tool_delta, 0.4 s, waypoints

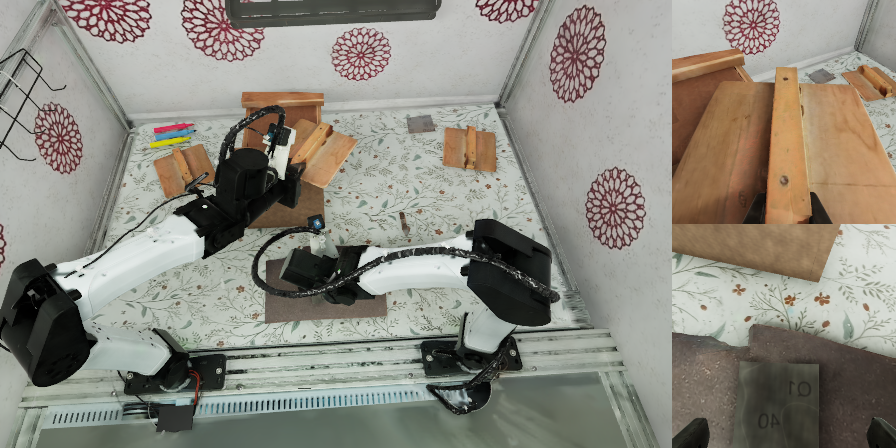R -42 779 387, -17 75 63, 96 -1 27, 86. L -91 608 517, 43 36 83, 89 0 -46, 19. Camera 861, -2 85 53, 100 2 0

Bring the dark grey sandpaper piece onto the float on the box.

R480490551498501503501 L502500500500501500481
